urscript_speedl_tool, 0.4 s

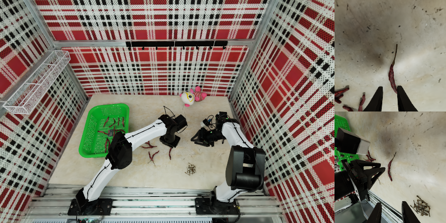R 149 749 419, -69 71 13, 70 70 -12, 26. L 18 830 435, 6 100 6, 87 -2 -50, 19. Camera 878, 0 77 64, 100 0 0

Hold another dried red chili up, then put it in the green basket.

speedl(in_tool([0.002, 0.001, -0.001, 0.00, 0.00, 0.01]), a=5) # right
rq_move(177) # right
speedl(in_tool([-0.002, 0.005, 0.038, 0.02, -0.09, -0.10]), a=5) # left
rq_move(199) # left
